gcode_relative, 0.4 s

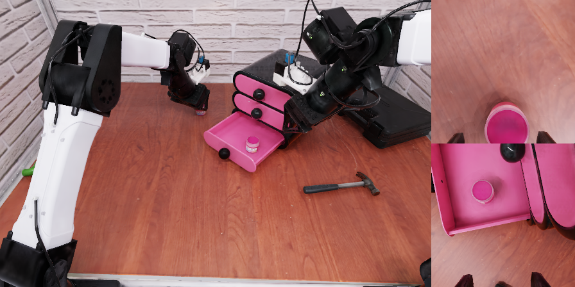R 314 -128 153, 36 26 -90, 60 -80 1, 44. L 549 113 40, 44 -25 -86, -50 -87 0, 56. Camera -128 33 502, 73 2 -68, 2 -100 -1

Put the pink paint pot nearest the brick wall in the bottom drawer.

T2 G91 G1 X3.3 Y-1.7 Z-8.7 A-0.4 B-0.2 C0.0 S56.4
